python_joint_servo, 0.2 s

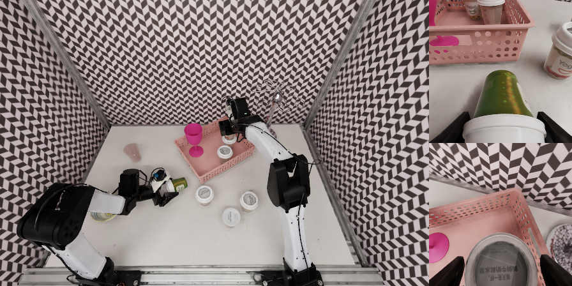R joints 17 130 119 -34 0 0, 585 -122 155, 67 21 -71, 30 -95 1, 84. L joints -8 102 30 33 46 30, 335 135 39, 44 -79 -44, -87 -49 1, 72. Camera -44 -55 793, 64 1 -77, 0 -100 -1
right.servo_j([0.301, 2.268, 2.070, -0.585, -0.001, -0.003])
right.gripper.move(0.084)
left.servo_j([-0.144, 1.783, 0.522, 0.575, 0.803, 0.523])
left.gripper.move(0.072)

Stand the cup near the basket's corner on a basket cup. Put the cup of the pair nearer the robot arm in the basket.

right.servo_j([0.304, 2.161, 2.017, -0.648, 0.005, 0.002])
left.servo_j([-0.168, 1.600, 0.649, 0.109, 0.702, 0.632])
left.gripper.move(0.069)
